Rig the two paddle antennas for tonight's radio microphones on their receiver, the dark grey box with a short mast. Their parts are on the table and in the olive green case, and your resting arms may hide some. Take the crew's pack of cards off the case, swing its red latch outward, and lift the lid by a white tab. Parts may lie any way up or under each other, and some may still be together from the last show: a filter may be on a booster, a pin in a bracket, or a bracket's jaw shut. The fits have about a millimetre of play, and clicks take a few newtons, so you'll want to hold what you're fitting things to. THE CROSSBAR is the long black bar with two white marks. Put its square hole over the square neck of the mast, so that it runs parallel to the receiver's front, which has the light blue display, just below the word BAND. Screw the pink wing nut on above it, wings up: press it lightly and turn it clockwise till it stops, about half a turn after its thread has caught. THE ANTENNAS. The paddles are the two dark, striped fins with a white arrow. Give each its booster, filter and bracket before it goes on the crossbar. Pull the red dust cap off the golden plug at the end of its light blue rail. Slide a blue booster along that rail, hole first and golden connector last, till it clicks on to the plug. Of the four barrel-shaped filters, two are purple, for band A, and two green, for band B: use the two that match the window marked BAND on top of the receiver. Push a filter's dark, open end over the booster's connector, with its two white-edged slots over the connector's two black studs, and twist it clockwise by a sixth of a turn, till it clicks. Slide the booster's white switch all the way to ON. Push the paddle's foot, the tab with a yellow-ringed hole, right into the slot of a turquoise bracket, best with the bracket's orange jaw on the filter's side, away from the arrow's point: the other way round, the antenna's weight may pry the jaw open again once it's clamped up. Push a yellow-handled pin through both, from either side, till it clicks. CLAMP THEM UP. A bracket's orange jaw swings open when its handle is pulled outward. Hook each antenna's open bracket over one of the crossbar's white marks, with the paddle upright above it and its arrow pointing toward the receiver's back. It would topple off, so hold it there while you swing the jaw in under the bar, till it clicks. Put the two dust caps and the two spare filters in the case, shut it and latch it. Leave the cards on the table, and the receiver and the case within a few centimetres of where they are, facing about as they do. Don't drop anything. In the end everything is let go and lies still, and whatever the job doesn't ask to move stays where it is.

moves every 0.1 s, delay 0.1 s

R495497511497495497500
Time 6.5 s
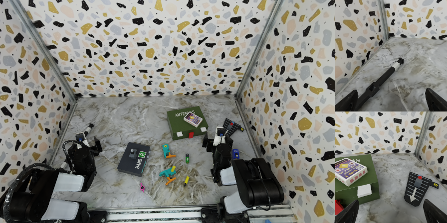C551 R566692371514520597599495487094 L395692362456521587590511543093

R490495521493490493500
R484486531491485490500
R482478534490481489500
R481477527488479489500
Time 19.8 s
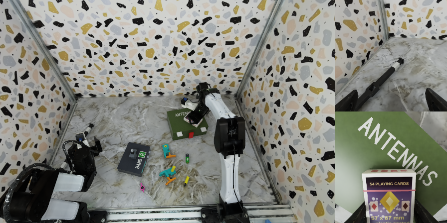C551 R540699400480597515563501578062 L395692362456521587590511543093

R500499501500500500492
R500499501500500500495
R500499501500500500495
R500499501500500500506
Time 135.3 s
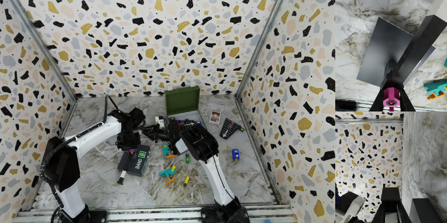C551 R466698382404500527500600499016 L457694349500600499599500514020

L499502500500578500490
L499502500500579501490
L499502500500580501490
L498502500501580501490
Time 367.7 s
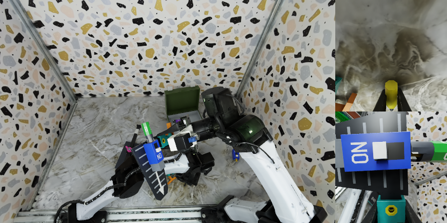C551 R496610313407536493471441575034 L524721320499600500591501458013

hold
hold
L499490499
L498478499
L483465489503502498500
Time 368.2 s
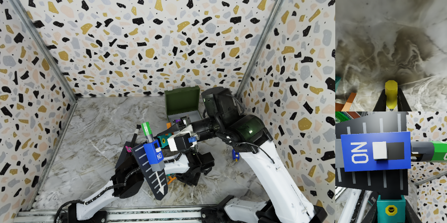C551 R496610313407536493471441575034 L524721319499600499591501458013

L469455480506504496500
L460457476508505494500
L470459482510505490500
L477470488511504488500
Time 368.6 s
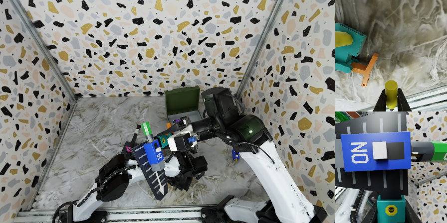C551 R496610313407536493471441575034 L511711311497600500589503454013

L486485496509503492500
L482488502508499493500
L478485505507496492500
L471483505507495492500
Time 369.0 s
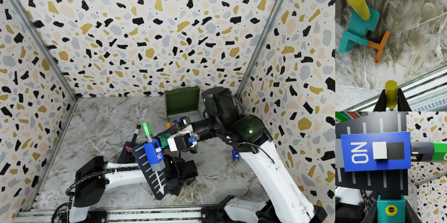C551 R496610313407536493471441575034 L503706307503600505588500452013

L475473515505488491500
L481469528503480491500
L482469537501475492500
L479470535498473494500
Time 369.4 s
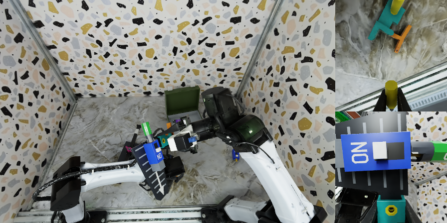C551 R496610313407536493471441575034 L494699310508599508593495463013

L479468530496473495500
L480464527496473494500
L481461526496474493500
L478461525496474493500
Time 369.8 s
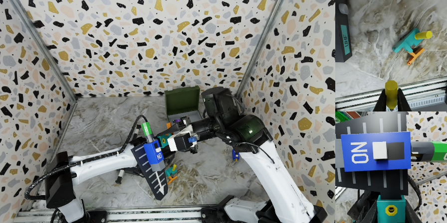C551 R496610313407536493471441575034 L487692321510599507599491491013

L477462524495473494500
L476463522495473494500
L476465520494473494500
L476465518494474494500
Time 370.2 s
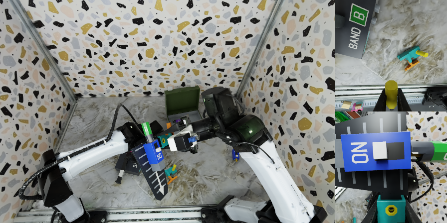C551 R496610313407536493471441575034 L480682330513599506597486519013

L477466518494474495500
L479468518495474495500
L483472519494473496500
L485478520493473497500
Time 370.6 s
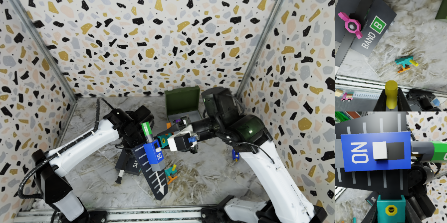C551 R496610313407536493471441575034 L474672337517598506587482545013

L494488526492473499500
L502498530491473500500
L514512529491478502500
L521520526492482503500
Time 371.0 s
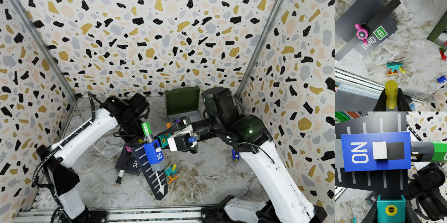C551 R496610313407536493471441575034 L473667347518598505572483567013

L525524523493486504500
L518517516496490503500
L520519511497493503500
L522522507498495504500
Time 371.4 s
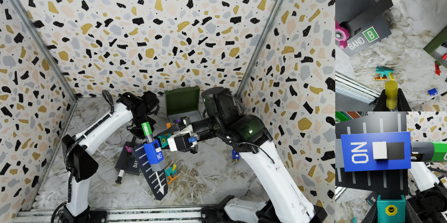C551 R496610313407536493471441575034 L479675354514599501563490577013

L529527511499496504500
L521525509499497504500
L520527509500497505500
L520527509501497504500
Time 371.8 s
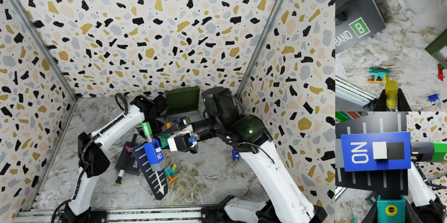C551 R496610313407536493471441575034 L487683356511599498561495579013

L525531512502497504500
L520528508501498504500
L520530508501498504500
L519531508502497504500
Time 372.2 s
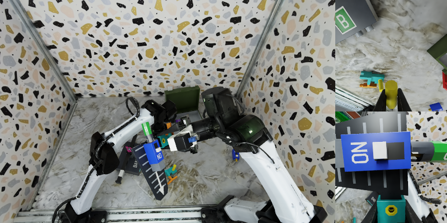C551 R496610313407536493471441575034 L494692357507600497560498580013

L522535508503497504500
L518530506502498503500
L517532504502498503500
L515532505503498503500
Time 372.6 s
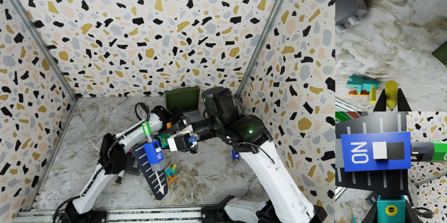C551 R496610313407536493471441575034 L500701357504600496559501580013

L515533506503498503500
L513530505503498502500
L511523506503499502500
L508516508503499501500
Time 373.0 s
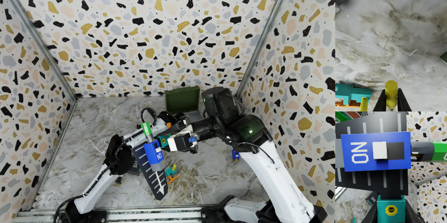C551 R496610313407536493471441575034 L504710357502600496559502581013

L505515507
L502516505
L502516504
L501519502
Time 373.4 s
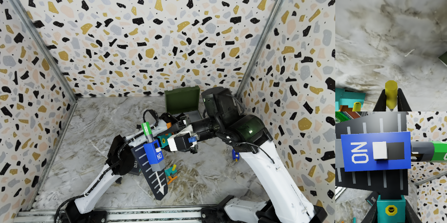C551 R496610313407536493471441575034 L506713358503600498558500581013

L500519502
L499520501501499503500
L499517501501499503500
L498517500501500503500
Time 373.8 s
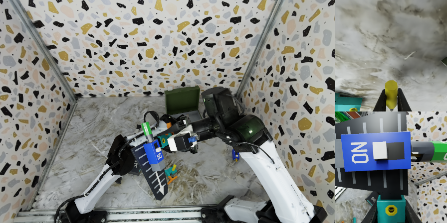C551 R496610313407536493471441575034 L506715359503600498558500582013

L496518499
L495518498
L497512500
L500504503
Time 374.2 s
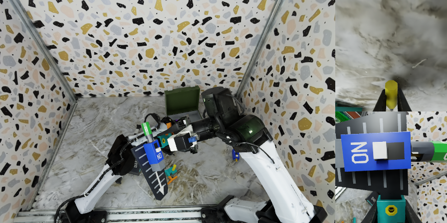C551 R496610313407536493471441575034 L505720357501600497558502582013

L501500504
L499500503
L499500502502500501516
L499500502502500501516
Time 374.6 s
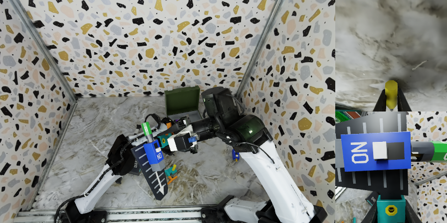C551 R496610313407536493471441575034 L505721358501600497558502582015

L498500501501500501511
hold
hold
hold
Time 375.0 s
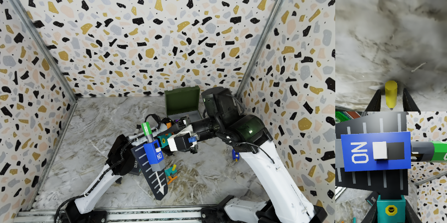C551 R496610313407536493471441575034 L505721358500600498558501582028

hold
hold
hold
L501498500
L501498500
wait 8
R495499510495503503490 L500487500
R489497520489507506490 L500475500
R484496530483510509490 L499466500500503500513
R482492534481511512490 L496464499498506500513
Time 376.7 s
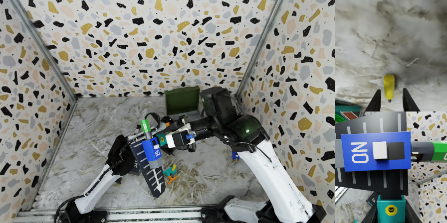C551 R494611316406534493475445580034 L506717359502600500558499582031

R482488535480511514490 L491477496495513501507
R484486536479511515490 L488493494493521502500
R486484534479511516490 L486509492490526503500
R488483533479510517490 L487515495490528501500
